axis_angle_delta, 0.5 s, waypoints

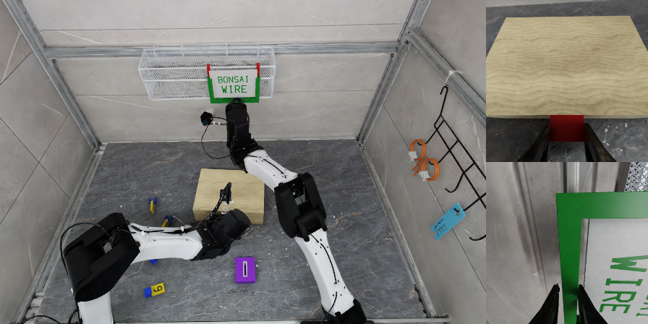R 656 -42 285, 100 -1 5, -5 2 100, 23. L 329 -6 78, 78 -6 -62, -8 -100 -1, 36. Camera -129 -58 885, 65 0 -76, -1 -100 -1

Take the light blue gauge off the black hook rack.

right position: -0.9 0.0 0.1; rotation: 0.27 -0.64 0.71 0.6; gripper: 2.2
left gripper: 3.3
